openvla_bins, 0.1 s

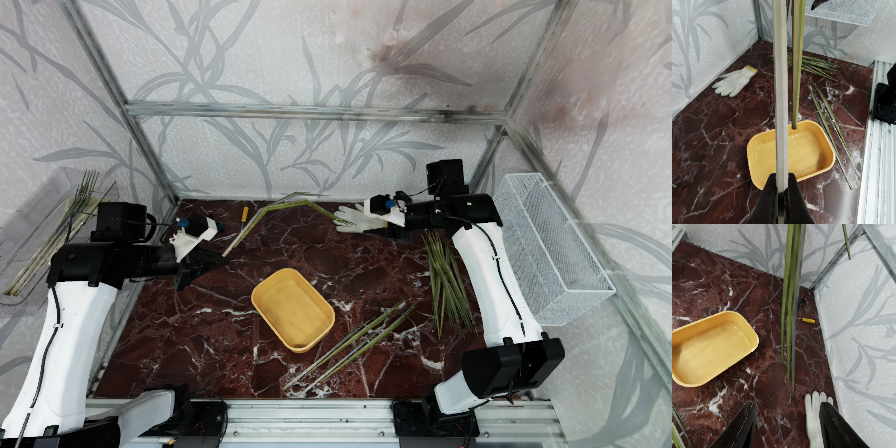R 76 -6 690, -83 8 56, 6 -97 24, 44. L -237 74 637, 77 6 63, 42 70 -57, 6. Camera 895, 3 -64 -77

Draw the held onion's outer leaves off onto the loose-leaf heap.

128 128 128 128 128 128 122 128 128 127 128 129 129 11
